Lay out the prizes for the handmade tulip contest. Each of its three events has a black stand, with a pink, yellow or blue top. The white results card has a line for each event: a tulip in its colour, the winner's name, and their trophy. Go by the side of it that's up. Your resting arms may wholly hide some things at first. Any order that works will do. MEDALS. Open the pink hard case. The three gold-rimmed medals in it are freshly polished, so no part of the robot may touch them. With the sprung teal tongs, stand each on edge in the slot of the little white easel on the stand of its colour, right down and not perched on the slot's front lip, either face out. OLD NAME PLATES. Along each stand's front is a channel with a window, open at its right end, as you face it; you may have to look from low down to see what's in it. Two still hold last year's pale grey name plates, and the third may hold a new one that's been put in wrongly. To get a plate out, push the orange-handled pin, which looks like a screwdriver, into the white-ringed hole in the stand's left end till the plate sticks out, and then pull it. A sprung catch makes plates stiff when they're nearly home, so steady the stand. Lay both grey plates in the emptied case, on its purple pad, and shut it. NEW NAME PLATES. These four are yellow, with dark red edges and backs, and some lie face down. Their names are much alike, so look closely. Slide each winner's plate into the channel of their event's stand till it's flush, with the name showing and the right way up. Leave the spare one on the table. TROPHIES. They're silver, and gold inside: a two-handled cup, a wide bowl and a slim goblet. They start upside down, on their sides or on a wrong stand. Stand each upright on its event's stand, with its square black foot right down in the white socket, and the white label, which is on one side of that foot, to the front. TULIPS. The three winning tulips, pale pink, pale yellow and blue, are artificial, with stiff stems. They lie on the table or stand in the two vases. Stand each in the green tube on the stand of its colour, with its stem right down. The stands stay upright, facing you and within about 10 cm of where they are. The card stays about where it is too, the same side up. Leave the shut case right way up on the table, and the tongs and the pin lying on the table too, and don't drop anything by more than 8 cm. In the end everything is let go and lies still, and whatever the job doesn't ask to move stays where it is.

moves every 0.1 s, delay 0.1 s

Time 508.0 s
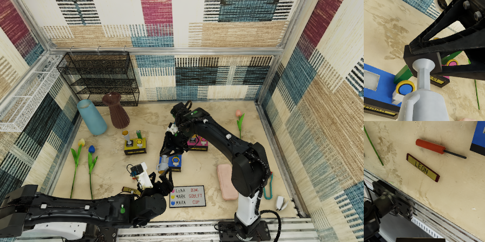C551 R481674343438575478577563500031 L481672326526531591581441496079

L507506507
L506506505
L505505502
L505505501
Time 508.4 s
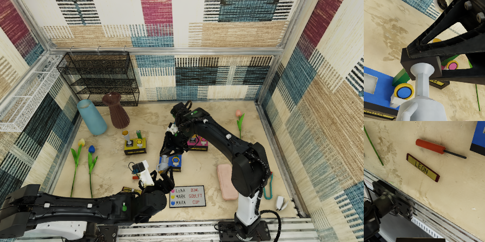C551 R481674343438575478577563500031 L482673328527531591581441496079

L504505501
L504504501499502499460
L503505501499501499460
L503504500499501499460
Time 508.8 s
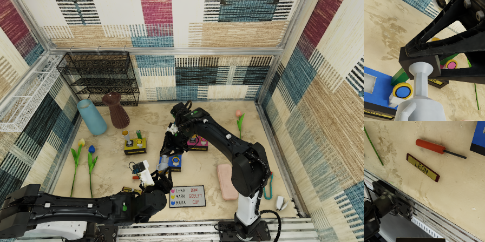C551 R481674343438575478577563501032 L482673328527531591581441496051

L503502500499501499460
L503502500499501499460
L503502500499501500460
L502501500
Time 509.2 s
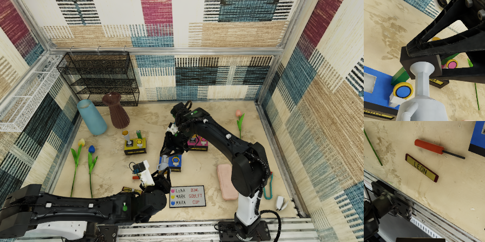C551 R481674343439576478578563501032 L482673328527531591580441496043

R498498500
R498498500
R498498500
R498498500
R498498500
R498498500
R498498500
R499498500
R499498500
R499498500
R499498500
R499498500
R499499500499500500520
R499499500499500500520
R499499499500500500518
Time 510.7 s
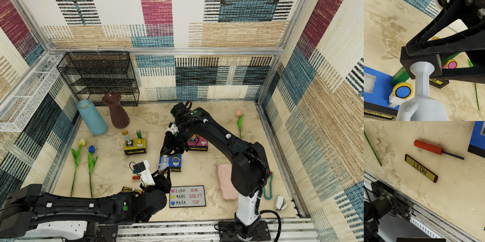C551 R481674344438576478578563500041 L483674328528531591580440496043

R502503499 L499499499
R502503499
R502503499
R508497502
R514490505500500500500
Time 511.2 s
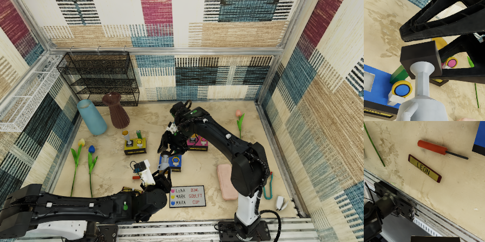C551 R481673344438575478577563500051 L483674328528532590580441496043

R519484507
R521479508
R519486512508498501500 L498500503493497497490
R515495515516495503500 L498501505486495495490
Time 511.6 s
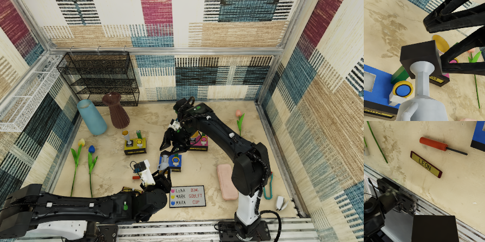C551 R484669345437575478576564500051 L483674328528533590581441496043

R513502517522494504500 L498500508480493492490
R514504520527494505500 L496499511478491491490
R514503524530495505460 L494503512477491491490
R513503528532495505460 L493507512476492492490
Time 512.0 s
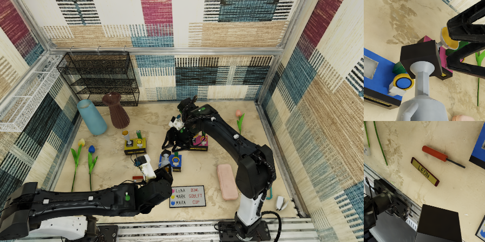C551 R485669347434573484572568515041 L484674331526547584576436512043

R513503531533495505468 L493507512475493492490
R513504532534496505488 L495505513475493492490
R513504532534496505500 L497503514475493491490
R512502532535496505500 L498503514476493491490
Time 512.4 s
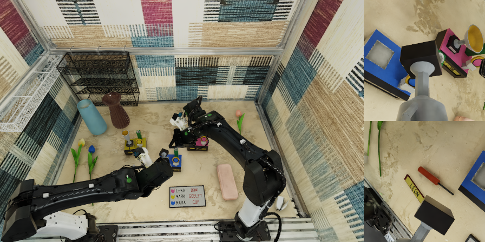C551 R487671351428570497564567537000 L482676336523566572569437535043

R511499533535496505500 L497504514476494491490
R511499534536497505500 L497504514476494491490
R512498533535497506500 L498503515476494491490
R512498533535497506500 L499502514476494490490
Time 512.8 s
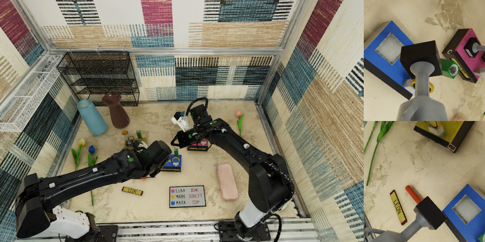C551 R489673357423563510556559558000 L480677343522580556561444556043

R511495532535496507500 L500503513476494490490
R510493531535496507500 L499503512475495490490
R509492529535495508500 L500504512475495490490
R509491528536495508500 L500504511475494490490
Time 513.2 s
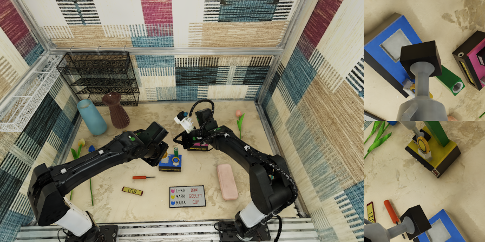C551 R491675363419554521549545574000 L480679349526590536551456574043

R509490527536495508500 L500505508475494490490
R510491526535496508500 L500505506475494490490
R510493527534496508500 L500506504475494490490
R510498527533496507500 L500506504475494491490
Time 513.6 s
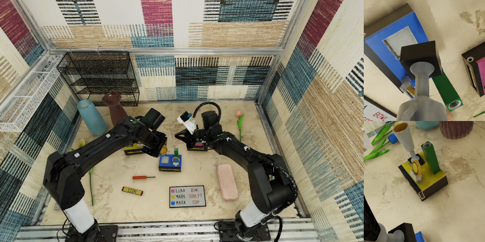C551 R493674368413539529540525588000 L479682355532594515542472586043

R508501521525498505500 L500508501474494491490
R507500514517500503500 L500508499475494491490
R506496510511502501500 L500505496481495493490
R507498509507503500500 L500503493488497495490
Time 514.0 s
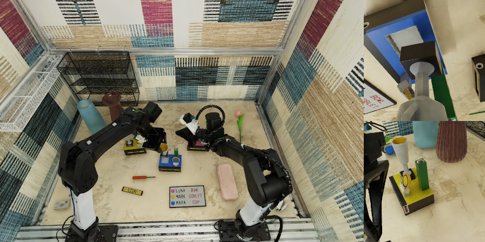C551 R493674372409528530534509594000 L479686358539592496534490594043

R508502508504504499500 L501502493493499497490
R508503508503504499500 L501503496496499498490
R508504507502504499500 L500507497497499499490
R506505506501504499500 L499510498497499499490
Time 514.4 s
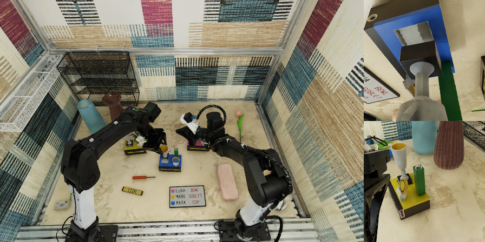C551 R494673373409526532534505594000 L480687357542590490533495594043

R503505504500503499500 L498513498497498500490
R502504503 L499511499497498500490
R501503502 L499508500
R501503501 L499505501
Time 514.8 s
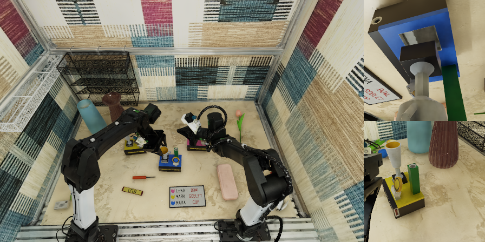C551 R495673374410526534536504593000 L479689356542590489532497595043

R500502501 L499504501
L498504500
L498504500
L498503500
